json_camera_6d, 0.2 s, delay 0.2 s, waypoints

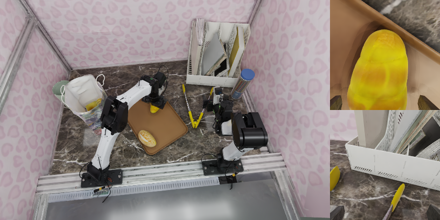R 266 -83 1039, -13 -73 68, 99 -16 2, 93. L -57 -33 1103, 6 39 92, 90 37 -21, 89. Camera 979, -2 -48 -88
{"right": {"position": [0.266, -0.083, 1.039], "rotation": [-0.096, -0.668, -0.738, 0.987, -0.159, 0.016], "gripper": 0.093}, "left": {"position": [-0.057, -0.033, 1.103], "rotation": [0.425, -0.842, 0.332, 0.904, 0.372, -0.212], "gripper": 0.089}}

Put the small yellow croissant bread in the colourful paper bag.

{"right": {"position": [0.266, -0.084, 1.039], "rotation": [-0.095, -0.668, -0.738, 0.987, -0.158, 0.016], "gripper": 0.093}, "left": {"position": [-0.059, -0.032, 1.114], "rotation": [0.428, -0.846, 0.319, 0.902, 0.375, -0.216], "gripper": 0.076}}
